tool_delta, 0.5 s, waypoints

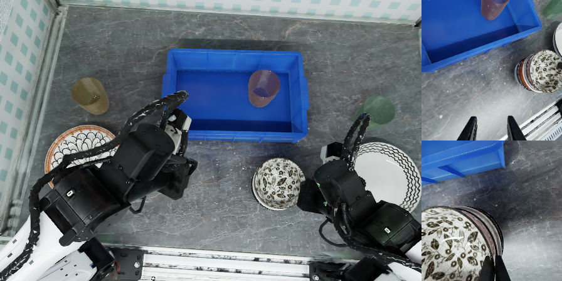R 227 720 113, -18 88 44, 95 26 -14, 4. L -42 609 141, 48 79 39, 85 -29 -44, 27. Camera 846, 1 96 29, 100 -1 0

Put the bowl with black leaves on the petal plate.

R521444448501500500496 L500500500500500500501
